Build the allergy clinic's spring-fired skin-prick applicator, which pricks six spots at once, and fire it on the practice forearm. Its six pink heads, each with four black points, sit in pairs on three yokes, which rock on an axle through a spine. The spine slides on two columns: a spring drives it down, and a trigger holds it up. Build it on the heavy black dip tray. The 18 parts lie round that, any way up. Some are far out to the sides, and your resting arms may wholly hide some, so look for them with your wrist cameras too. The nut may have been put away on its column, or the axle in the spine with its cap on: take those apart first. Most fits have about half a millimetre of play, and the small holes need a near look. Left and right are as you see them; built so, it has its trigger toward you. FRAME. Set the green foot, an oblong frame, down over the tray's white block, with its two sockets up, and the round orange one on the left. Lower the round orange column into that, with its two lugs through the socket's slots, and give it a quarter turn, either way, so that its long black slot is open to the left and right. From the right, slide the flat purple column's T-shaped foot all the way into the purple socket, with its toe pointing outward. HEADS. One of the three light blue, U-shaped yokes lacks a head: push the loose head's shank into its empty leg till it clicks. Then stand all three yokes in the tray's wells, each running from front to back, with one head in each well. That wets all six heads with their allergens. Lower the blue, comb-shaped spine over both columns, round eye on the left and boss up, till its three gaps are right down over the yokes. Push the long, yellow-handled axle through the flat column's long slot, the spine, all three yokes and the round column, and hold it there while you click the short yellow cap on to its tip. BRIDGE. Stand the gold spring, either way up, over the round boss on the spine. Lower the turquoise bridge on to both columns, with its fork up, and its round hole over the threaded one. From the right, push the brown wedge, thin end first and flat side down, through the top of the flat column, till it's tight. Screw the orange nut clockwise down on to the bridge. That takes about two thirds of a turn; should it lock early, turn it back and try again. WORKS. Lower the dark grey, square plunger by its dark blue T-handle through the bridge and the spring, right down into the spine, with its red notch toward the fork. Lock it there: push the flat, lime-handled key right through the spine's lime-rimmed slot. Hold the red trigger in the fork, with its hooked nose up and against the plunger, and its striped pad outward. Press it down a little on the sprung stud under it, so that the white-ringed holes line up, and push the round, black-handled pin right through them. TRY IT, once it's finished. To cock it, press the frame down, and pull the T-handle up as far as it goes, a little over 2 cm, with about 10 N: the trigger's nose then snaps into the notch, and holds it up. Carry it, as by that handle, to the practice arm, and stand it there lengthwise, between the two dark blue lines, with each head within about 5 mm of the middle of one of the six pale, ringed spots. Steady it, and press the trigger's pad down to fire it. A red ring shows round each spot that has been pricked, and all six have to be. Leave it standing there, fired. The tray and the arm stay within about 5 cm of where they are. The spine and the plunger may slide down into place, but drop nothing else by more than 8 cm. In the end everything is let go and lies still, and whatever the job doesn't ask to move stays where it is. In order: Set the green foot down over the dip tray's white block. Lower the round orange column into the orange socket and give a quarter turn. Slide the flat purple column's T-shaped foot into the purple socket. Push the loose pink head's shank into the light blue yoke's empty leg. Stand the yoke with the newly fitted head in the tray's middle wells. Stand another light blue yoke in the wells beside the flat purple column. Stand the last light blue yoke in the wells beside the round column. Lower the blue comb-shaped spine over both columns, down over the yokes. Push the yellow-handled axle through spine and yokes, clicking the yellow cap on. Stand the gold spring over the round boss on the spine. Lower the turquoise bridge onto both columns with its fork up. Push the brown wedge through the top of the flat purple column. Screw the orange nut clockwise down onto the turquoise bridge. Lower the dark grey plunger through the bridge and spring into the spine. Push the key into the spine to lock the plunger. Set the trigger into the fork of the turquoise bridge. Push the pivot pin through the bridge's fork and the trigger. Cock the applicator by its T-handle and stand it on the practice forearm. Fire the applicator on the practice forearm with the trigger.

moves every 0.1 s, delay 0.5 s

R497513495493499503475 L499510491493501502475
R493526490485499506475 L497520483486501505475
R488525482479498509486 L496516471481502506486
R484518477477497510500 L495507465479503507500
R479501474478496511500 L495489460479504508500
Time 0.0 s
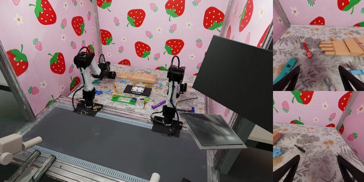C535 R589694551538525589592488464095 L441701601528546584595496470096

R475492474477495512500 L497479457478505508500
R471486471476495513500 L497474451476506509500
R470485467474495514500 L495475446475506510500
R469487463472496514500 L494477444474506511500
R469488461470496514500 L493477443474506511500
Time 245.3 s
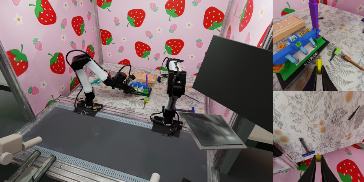C535 R569683513522595521540471587013 L496701535573557537545500411013

R497477505513523517490
R497477505513523517490
R497476506513523517490
R498476507513523517490
R498477507513522517490
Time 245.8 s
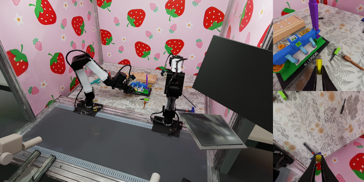C535 R570676513512595527571472565013 L496701535573557537545500411013

R498477507513522518490
R498477508513522518490
R498476509513522518490
R498477509512521518490
R499477509512521518490
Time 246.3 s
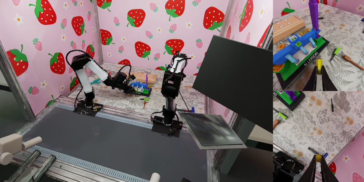C535 R572672514505594534589481542013 L496701535573557537545500411013

R499478510512521519490
R499480511512521519490
R500481512512521519490
R501482513512521519490
R502483514513521519490
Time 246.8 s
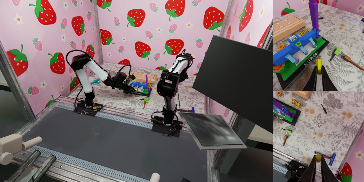C535 R574668515496590543599499511013 L496701535573557537545500411013

R502485515513520519490
R502489515512519520490
R502491515512519521490
R503492515512519521490
R504493516512519521490
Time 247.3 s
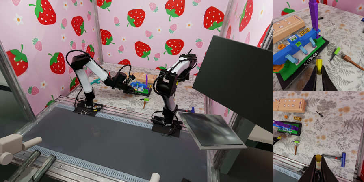C535 R576665516491585552597521484013 L496701535573557537545500411013

R504495517512518521490
R505496518512517520490
R505498519512517520490
R506499520512517520490
R508501520513516521490
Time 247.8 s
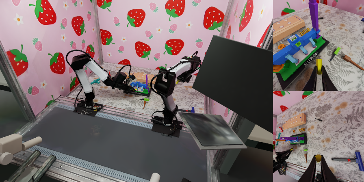C535 R578666519486578561583542465013 L496701535573557537545500411013

R509501521513516521490
R510504522513515520490
R509506524513514520490
R511510524513513520490
R512510524513513520490
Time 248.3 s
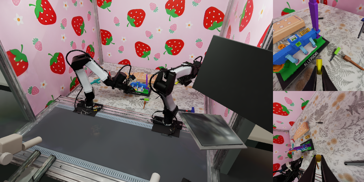C535 R581672523481569570556566450013 L496701535573557537545500411013

R512512525513512518490
R511512526513510517490
R512513526513509515490
R512513527514508513490
R509513523512506511490
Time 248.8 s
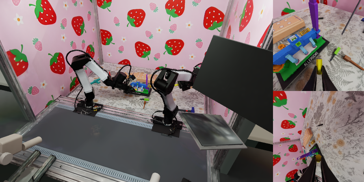C535 R583683527478559578525581446013 L496701535573557537545500411013

R507511520510505509490
R505505518509503506490
R499501516508501503490
R494497513507500501490
R492496511506500500490
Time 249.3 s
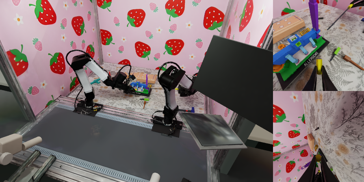C535 R586698532477550584496585448013 L496701535573557537545500411013

R494496509505500500490
R496496508504500499490
R497495507503500499490
R495495507503499498490
R494496506503499498490
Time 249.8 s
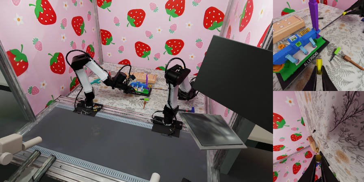C535 R584704535476546585486585450013 L496701535573557537545500411013

R494496506503499498490
R497494506503499498490
R501493506503500497490
R502492506504500497490
R502492506504500497490
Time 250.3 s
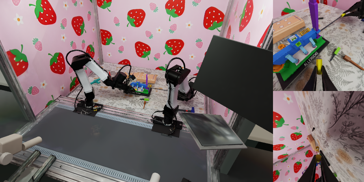C535 R581706535474545585485585450013 L496701535573557537545500411013

R502492506504500497490
R502493505503500497490
R502494505503500498490
R502495503
R502496502
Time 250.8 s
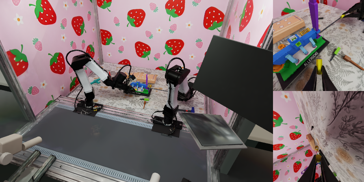C535 R580706535474546585485585450013 L496701535573557537545500411013

R501497501
R500498501
hold
hold
R499498501
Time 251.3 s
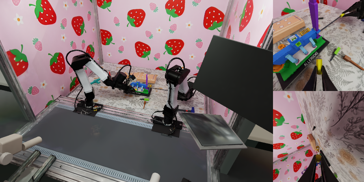C535 R580705536474544586486586452013 L496701535573557537545500411013

R497498502500499500490
R496498502
R495499502
R497500501
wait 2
R499502499
R499502499
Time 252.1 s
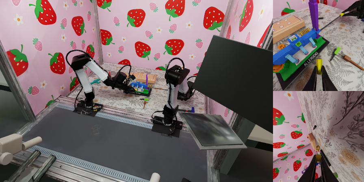C535 R579704537473543586487587452013 L496701535573557537545500411013

R498501499
hold
R499500500
hold
R498501500
